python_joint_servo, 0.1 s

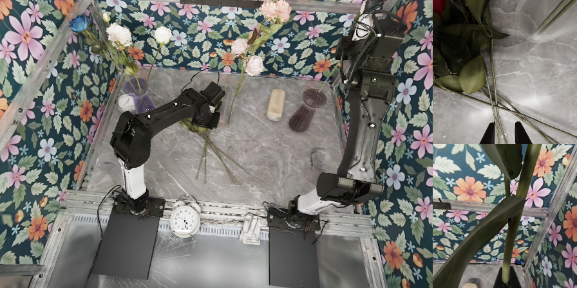R joints -7 88 115 -36 -2 -8, 439 -353 514, 98 -9 -16, -7 -99 14, 3. L joints -36 107 88 -54 -2 -26, 339 55 120, 25 -14 -96, -21 -97 9, 20. Camera -183 -6 946, 46 3 -89, 8 -100 1
right.servo_j([-0.121, 1.533, 2.005, -0.633, -0.040, -0.139])
right.gripper.move(0.003)
left.servo_j([-0.636, 1.864, 1.530, -0.935, -0.037, -0.453])
left.gripper.move(0.020)

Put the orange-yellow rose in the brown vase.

right.servo_j([-0.131, 1.533, 1.990, -0.618, -0.041, -0.144])
right.gripper.move(0.000)
left.servo_j([-0.604, 2.022, 1.666, -1.126, -0.020, -0.524])
